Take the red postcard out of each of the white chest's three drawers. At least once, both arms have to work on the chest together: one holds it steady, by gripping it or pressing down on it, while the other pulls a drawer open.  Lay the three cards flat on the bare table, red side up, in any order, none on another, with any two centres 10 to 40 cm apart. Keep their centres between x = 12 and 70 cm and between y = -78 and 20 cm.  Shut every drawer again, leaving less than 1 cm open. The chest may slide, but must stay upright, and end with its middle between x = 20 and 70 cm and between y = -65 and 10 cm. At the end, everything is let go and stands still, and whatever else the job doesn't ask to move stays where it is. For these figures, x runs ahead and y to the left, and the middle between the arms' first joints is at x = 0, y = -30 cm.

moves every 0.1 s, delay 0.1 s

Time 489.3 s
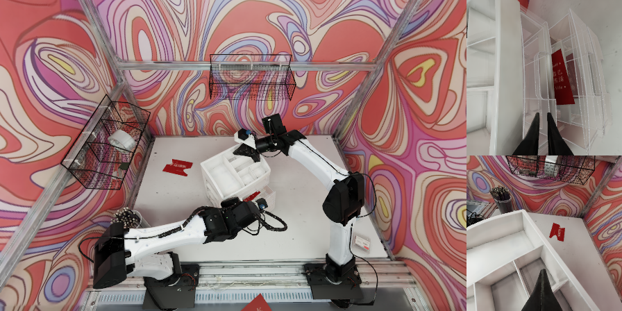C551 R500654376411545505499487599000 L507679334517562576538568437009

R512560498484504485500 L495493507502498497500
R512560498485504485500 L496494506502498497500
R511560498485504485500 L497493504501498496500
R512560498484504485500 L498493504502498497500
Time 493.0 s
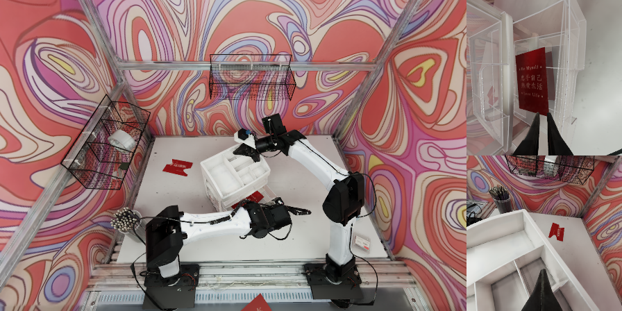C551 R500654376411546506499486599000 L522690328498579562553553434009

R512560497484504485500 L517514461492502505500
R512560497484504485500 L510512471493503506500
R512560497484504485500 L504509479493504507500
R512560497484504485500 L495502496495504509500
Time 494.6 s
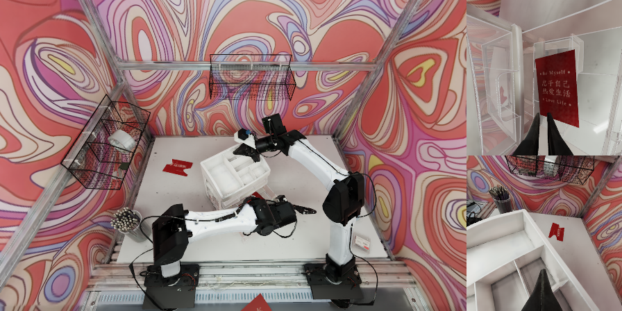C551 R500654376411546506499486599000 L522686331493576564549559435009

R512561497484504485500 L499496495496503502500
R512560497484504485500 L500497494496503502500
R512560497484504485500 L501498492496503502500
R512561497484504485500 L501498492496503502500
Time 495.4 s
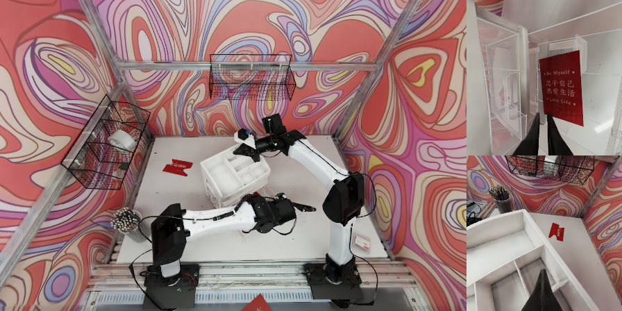C551 R500654376411546506499486599000 L521684332492577564548559435009

R512560497484504485500 L500503495497501501500
R512561497484504485500 L501502497
R512560497484504485500 L501502499
R512560497484504485500
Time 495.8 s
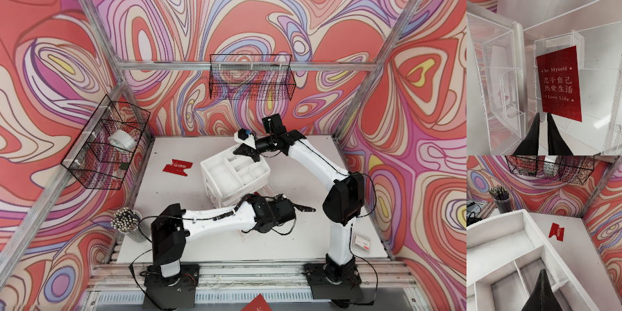C551 R500654376411546506499486599000 L521685331492578562546558433009

R512561497484504485500
R512561497484504485500
R512560497484504485500 L505504499496501497500
R512560497484504485500 L508508498492501495500
R512560497484504485500 L511511498488502493500
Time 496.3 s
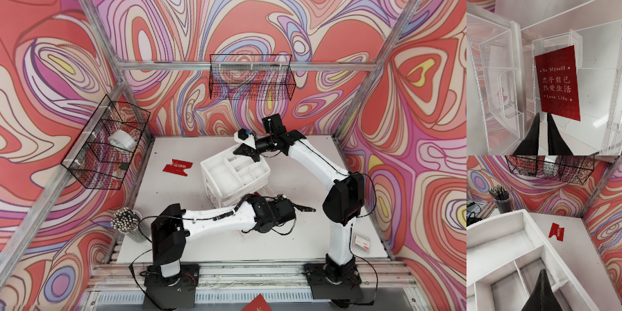C551 R500654376411546506499486599000 L521685330493580560546556431009

R512561497484504485500 L513512499486502491500
R512560497484504485500 L513514503484501489500
R512560497484504485500 L514515505482501488500
R512561497484504485500 L515517505480501487500
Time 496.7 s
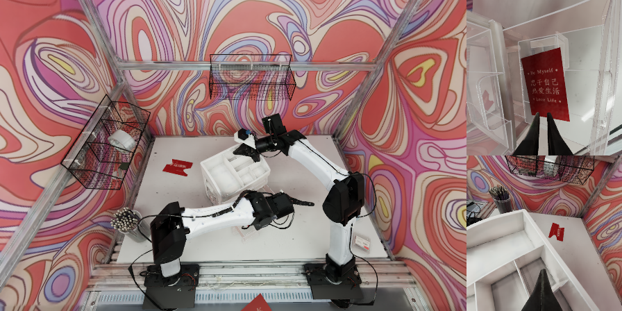C551 R500654376411546506499486599000 L523688329500588548549542424009

R512560497484504485500 L516517505479501487500
R512561497484504485500 L518519505479502487500
R512560497484504485500 L519521506479502486500
R512560497484504485500 L515527508481502487500
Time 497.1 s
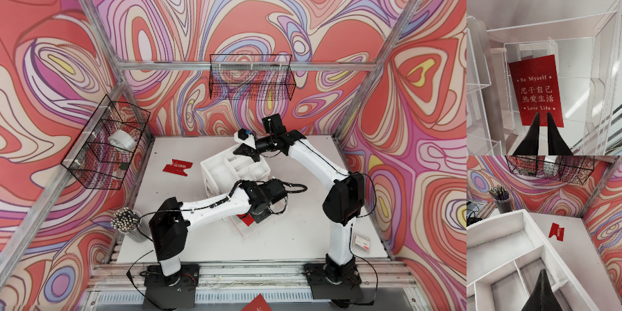C551 R500654376411546506499486599000 L526691332510595531554520418009

R512560497484504485500 L510530511484501487500
R512561497484504485500 L505532508490500492500
R512561497484504485500 L500534504494500498500
R512560497484504485500 L500532498496500501500
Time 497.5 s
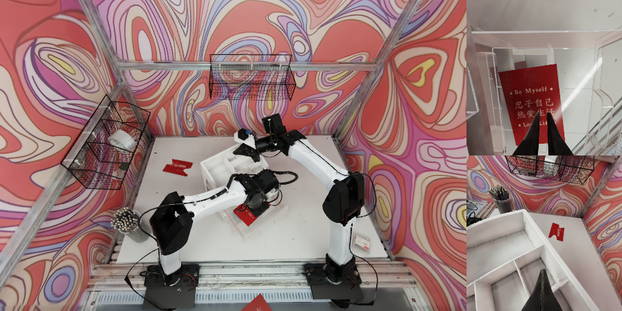C551 R500654376411546506499486599000 L527696335520596519557504418009

R512560497484504485500 L501528497497500501500
R512561497484504485500 L503522492497499501500
R512561497484504485500 L506518488496499501500
R512560497484504485500 L508516485496499501500
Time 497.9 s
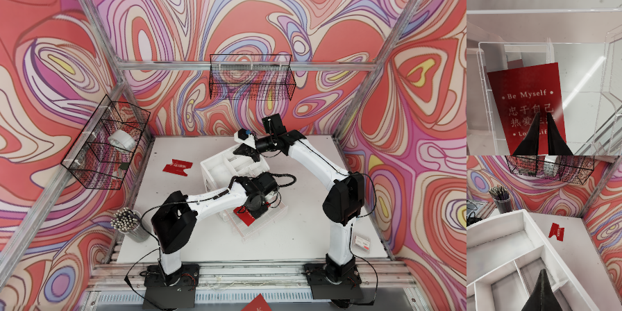C551 R500654376411546506499486599000 L527700335520596518557503418009

R512561497484504485500 L509516483496499500500
R512561497484504485500 L509515483496498500500
R512561497484504485500 L509515484496498500500
R512561497484504485500 L507515483495498501500
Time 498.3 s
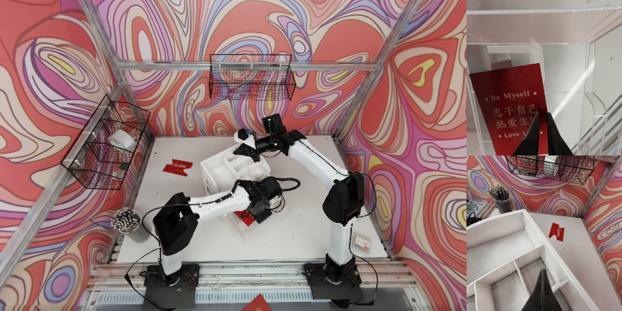C551 R500654376411546506499486599000 L530700330521596516556502417009

R512560497484504485500 L506516482495499502500
R512560497484504485500 L501509487495499503500
R512560497484504485500 L497501491496499504500
R512561497484504485500 L494492497498498505500
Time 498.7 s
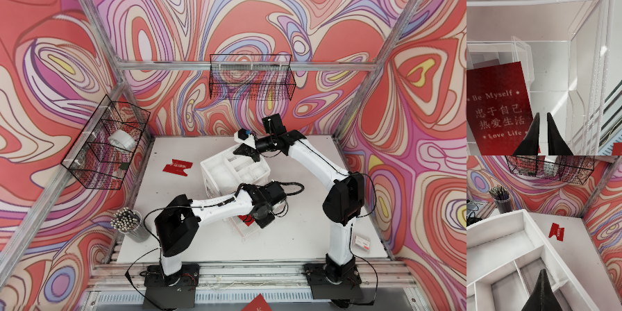C551 R500654376411546506499486599000 L532700325521597514555500417009

R512561497484504485500 L494486501500498505500
R512560497484504485500 L492486504504498506500
R512560497484504485500 L489488506507498508500
R512560497484504485500 L487489508510498509500
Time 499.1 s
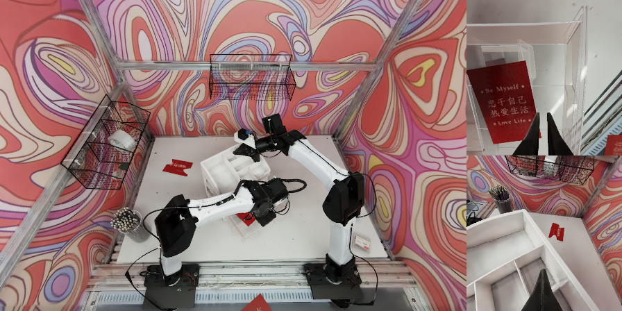C551 R500654376411546506499486599000 L532695326518597515556503417009

R512560497484504485500 L488486510512498509500
R512560497484504485500 L487485512517498509500
R512561497484504485500 L487484513520498510500
R512560497484504485500 L483484513523498511500
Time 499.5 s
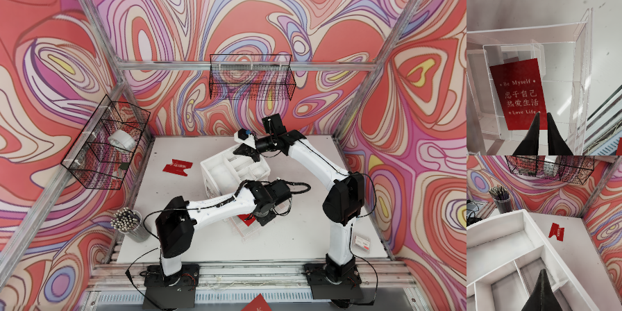C551 R500654376411546506499486599000 L530692328510596526554517418009

R512560497484504485500 L480482513524498511500
R512560497484504485500 L477481514525498511500
R512560497484504485500 L474484514525498512500
R512561497484504485500 L475490510521498512500
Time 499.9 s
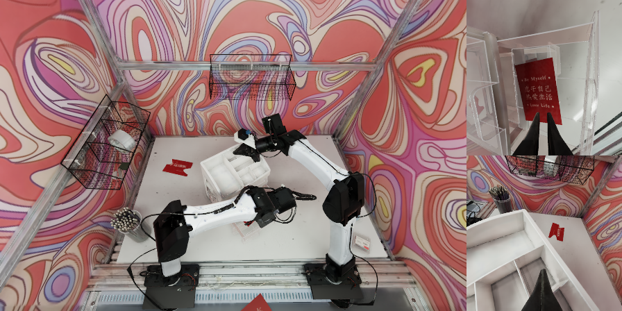C551 R500654376411546506499486599000 L527687330503589546550538423009

R512561497484504485500 L478495507517498511500
R512560497484504485500 L482497504513499509500
R512561497484504485500 L485498504509498506500
R512560497484504485500 L488498504506498503500
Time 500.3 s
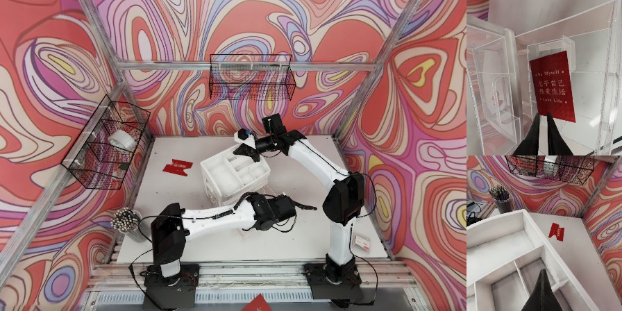C551 R500654376411546506499486599000 L523685330496581558545553429009

R512560497484504485500 L490499504505498502500
R512560497484504485500 L491500503504498502500
R512560497484504485500 L492501503503498502500
R512560497484504485500 L493501502503498502500
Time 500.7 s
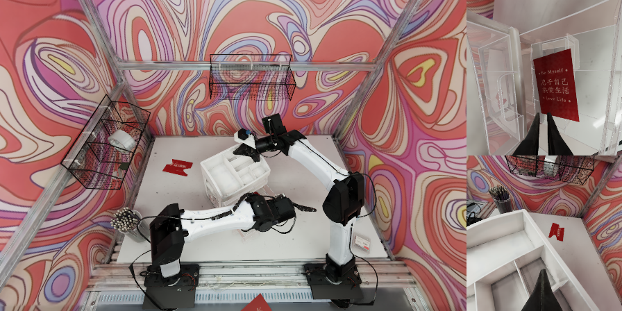C551 R500654376411546506499486599000 L522685331495580560545556430009

R512561497484504485500 L494501502
R512561497484504485500 L496500501
R512561497484504485500
R512561497484504485500
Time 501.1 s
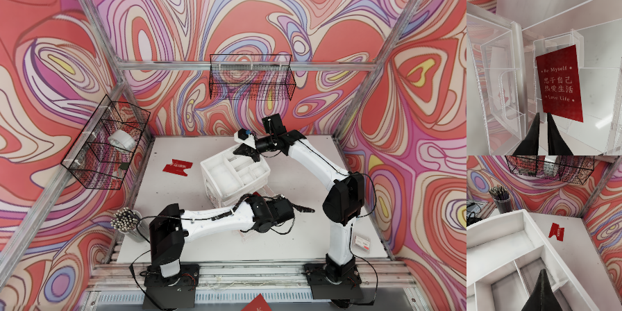C551 R500654376411546506499486599000 L520685331493578562545558432009

R512560497484504485500
R512560497484504485500
R512560497484504485500
R512561497484504485500 L505504499495501496500
R512560497484504485500 L509508498491502493500
R512560497484504485500 L514511497487503489500
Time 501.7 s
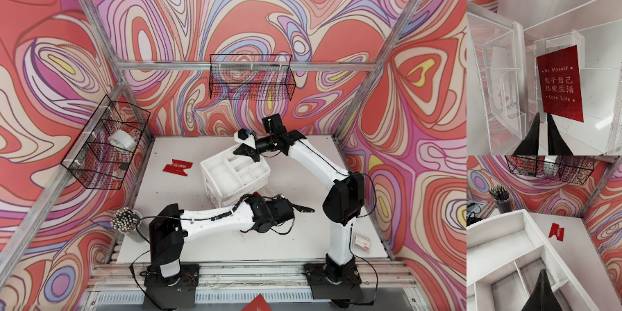C551 R500654376411546506499486599000 L520685331494579562546557432009

R512561497484504485500 L518513497485505487500
R512561497484504485500 L518514500482504485500
R512560497484504485500 L519515501480504483500
R512560497484504485500 L520516502478504481500
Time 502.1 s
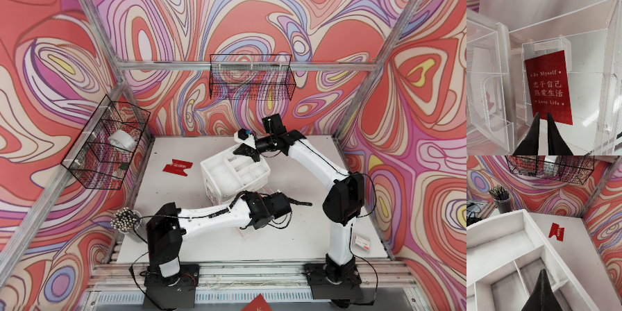C551 R500654376411546506499486599000 L523688331503586551551543425009

R512561497484504485500 L521516501478505480500
R512560497484504485500 L522514501479506479491
R512560497484504485500 L523513501480506479491
R512561497484504485500 L518516504483505482500
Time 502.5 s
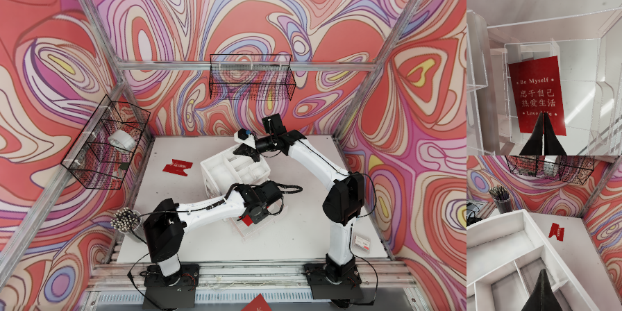C551 R500654376411546506499486599000 L525693333516593533556519420000

R512560497484504485500 L513519507486504485500
R512560497484504485500 L511515505490504489500
R512561497484504485500 L510516502494504493500
R512561497484504485500 L509517501497503496500
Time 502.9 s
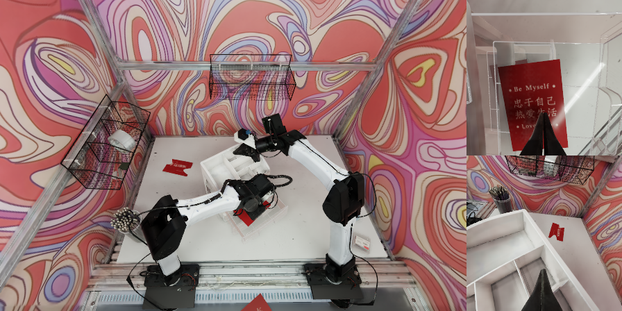C551 R500654376411546506499486599000 L525697335525594523558504419000

R512560497484504485500 L507520500497503497500
R512561497484504485500 L506519499496503498500
R512561497484504485500 L509514497495502497500
R512560497484504485500 L511511495494502497500
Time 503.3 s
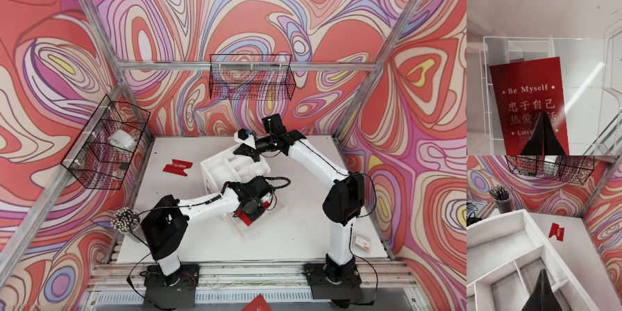C551 R500654376411546506499486599000 L525700334526594522558503419000

R512560497484504485500 L512510493494502497500
R512560497484504485500 L513510492494502497500
R512561497484504485500 L512510493495501497500
R512561497484504485500 L513509491495502497500
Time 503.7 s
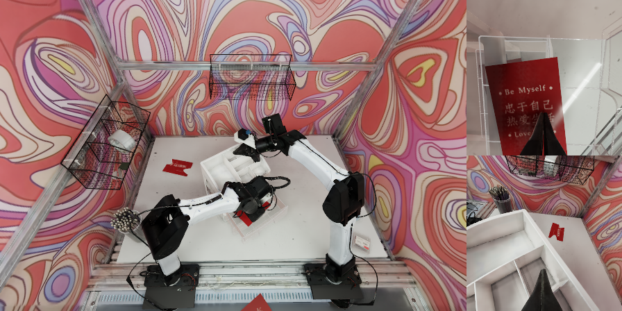C551 R500654376411546506499486599000 L526701333527594521559501419000

R512560497484504485500 L513509490496503498500
R512560497484504485500 L513510490496503498500
R512561497484504485500 L511510493496502498500
R512561497484504485500 L509510496496502498500
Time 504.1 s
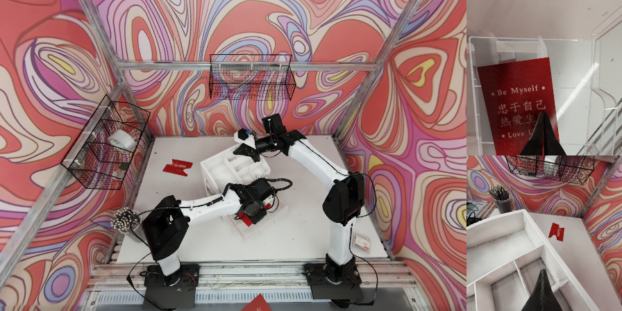C551 R500654376411546506499486599000 L528701331528594520558500418000

R512561497484504485500 L507510498496502499500
R512560497484504485500 L507510498496502499500
R512561497484504485500 L507510498496502499500
R512560497484504485500 L507509498496502499500
R512560497484504485500 L506509498497502499500
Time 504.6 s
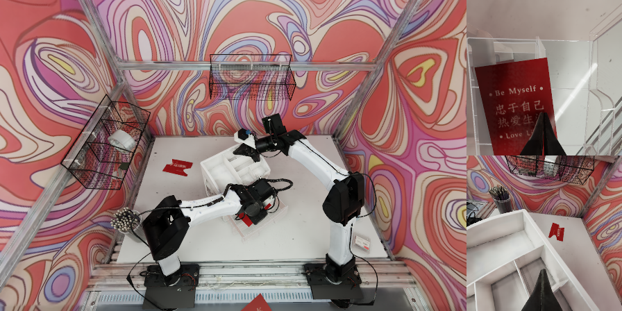C551 R500654376411546506499486599000 L528701331529594520558499418000

R512561497484504485500 L505509498497502500500
R512560497484504485500 L503509498497501500500
R512560497484504485500 L502509498497501501500
R512560497484504485500 L501508497497501501500
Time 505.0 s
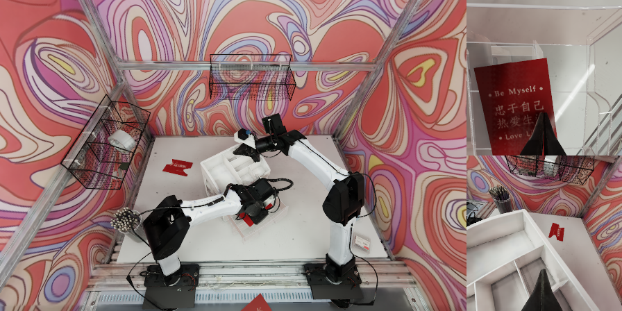C551 R500654376411546506499486599000 L529701331531593519557498418000

R512561497484504485500 L500509497497501502500
R512560497484504485500 L499508497497501502500
R512561497484504485500 L499508497497501502500
R512560497484504485500 L498508496498501502500
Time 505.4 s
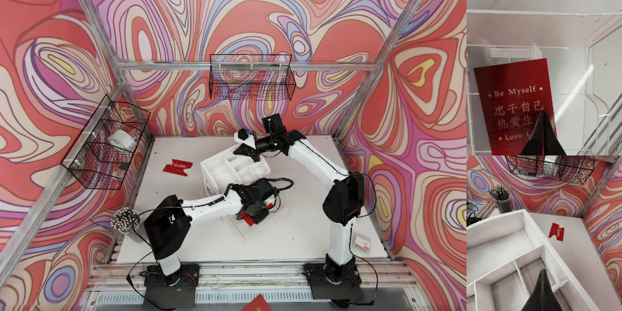C551 R500654376411546506499486599000 L530701331532593519557497418000

R512560497484504485500 L498508496498501502500
R512561497484504485500 L498508496498501502500
R512561497484504485500 L499508494497500502500
R512560497484504485500 L501508491497499502500
R512560497484504485500 L503507488497499502500
R512561497484504485500 L504508486497500502500
R512560497484504485500 L503508487497500502500
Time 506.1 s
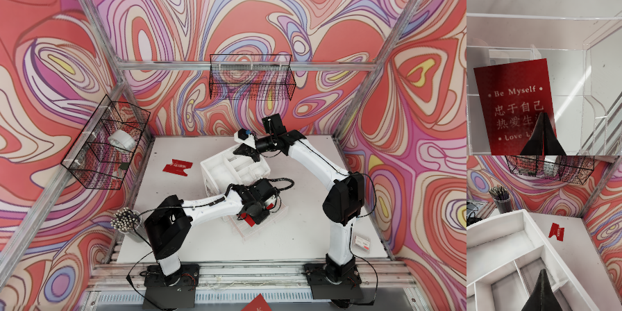C551 R500654376411546506499486599000 L531701331532593519557497418000

R512560497484504485500 L501508487497500503500
R512561497484504485500 L501508486497500503500
R512561497484504485500 L500508485497501503500
R512560497484504485500 L500508486497501504500
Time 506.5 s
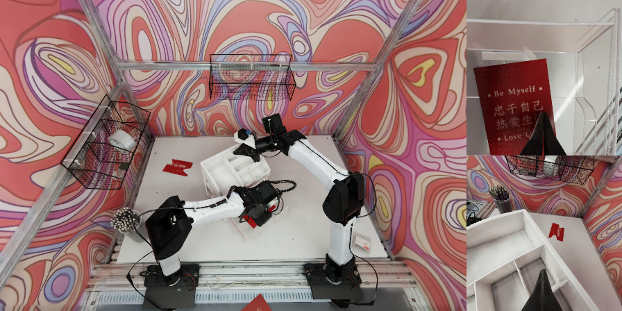C551 R500654376411546506499486599000 L533701329533592519557496418000

R512560497484504485500 L498508487497501504500
R512561497484504485500 L497508489497501504500
R512560497484504485500 L496508490496501504500
R512560497484504485500 L495508491496501504500
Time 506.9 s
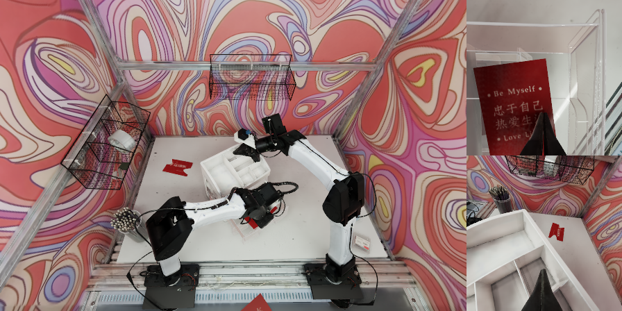C551 R500654376411546506499486599000 L534701327534592519557496418000

R512560497484504485500 L495508491496501504500
R512561497484504485500 L495508491496501504500
R512561497484504485500 L495508491496501504500
R512561497484504485500 L495508491496501504500
R512560497484504485500 L495508491496501504500
R512560497484504485500 L493502493496501506500
R512560497484504485500 L491497495496501508500
R512560497484504485500 L489489498498500510500
R512560497484504485500 L488481502501500511500
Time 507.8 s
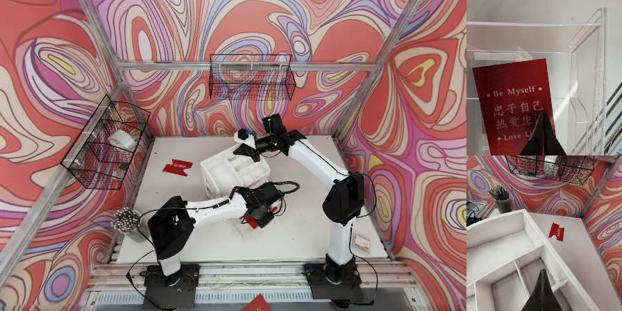C551 R500654376411546506499486599000 L534701327531593518557497418000

R512560497484504485500 L486477510509500513500
R512560497484504485500 L486476518517500514500
R512561497484504485500 L486479522522500514500
R512560497484504485500 L487480524524500514500
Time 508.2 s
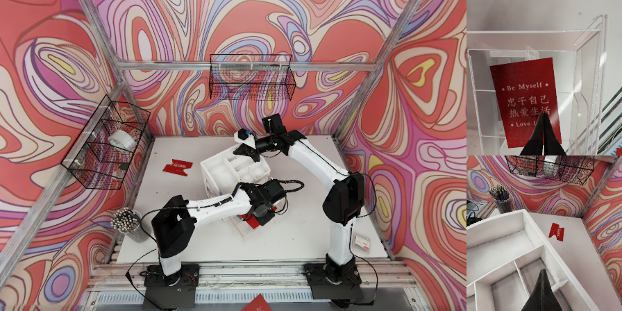C551 R500654376411546506499486599000 L532697329521595523557507418000

R512561497484504485500 L490482527526501512500
R512560497484504485500 L494482529528501510500
R512560497484504485500 L495484529529502509500
R512560497484504485500 L494488528530502508500
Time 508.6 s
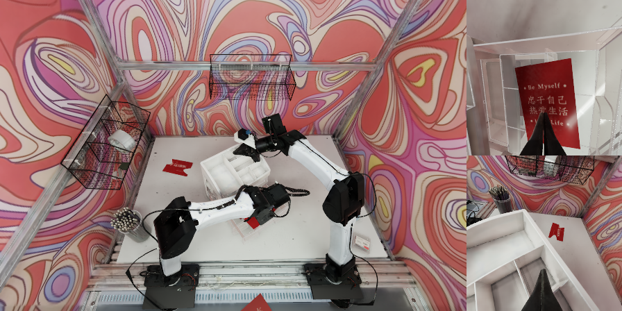C551 R500654376411546506499486599000 L530695334511590542553530421000

R512560497484504485500 L492491527530502509500
R512561497484504485500 L492488527530502508500
R512560497484504485500 L496485526529502507500
R512560497484504485500 L497486524528503506500
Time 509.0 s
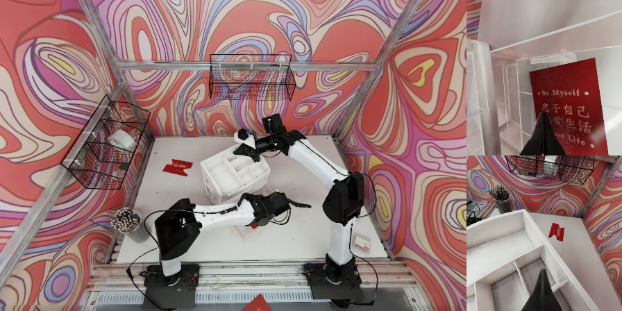C551 R500654376411546506499486599000 L527698340504579561546552428000

R512561497484504485500 L494492524520502503500
R512561497484504485500 L490498525513501501500
R512560497484504485500 L491498522508500499500
R512560497484504485500 L491500517506499499500
